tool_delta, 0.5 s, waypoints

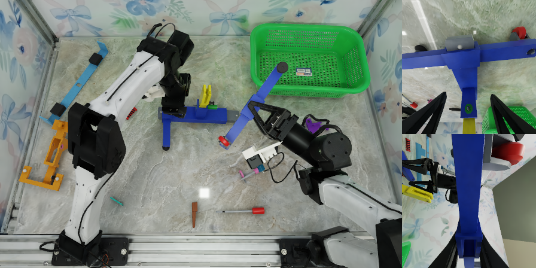R 113 563 306, -81 -21 55, -4 -91 -40, 30. L -64 749 419, 18 98 0, 10 -2 99, 77. Camera 844, -1 92 39, 100 1 0

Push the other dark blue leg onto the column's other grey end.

R500500500500500500470 L503496502502500499501
